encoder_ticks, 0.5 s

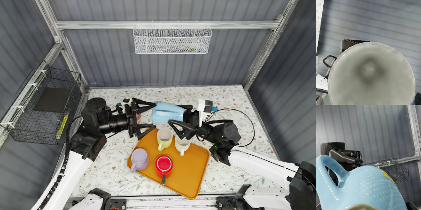R joints 41 73 41 61 -29 27, 228 3 398, 26 87 42, 96 -18 -21, 74. L joints -22 57 63 -15 52 -96, 220 77 399, 27 -96 -10, 24 -3 97, 97. Camera -118 60 882, 63 -1 -78, -2 -100 -1
2516,2874,2510,2741,1720,2356,74,1797,2696,2770,1878,2643,954,97

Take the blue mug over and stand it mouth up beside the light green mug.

2516,2869,2510,2738,1720,2356,33,1759,2729,2779,1929,2594,941,97
